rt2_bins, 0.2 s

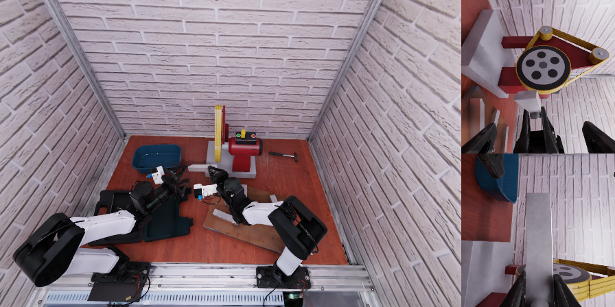R 358 -9 189, 82 56 -10, 10 4 99, 27. L 325 94 202, 80 -60 -5, 4 -4 100, 89. Camera -132 -80 887, 65 -1 -76, 2 -100 3

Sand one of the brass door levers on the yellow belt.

0 128 128 128 128 129 128 255 135 123 128 128 128 128 0
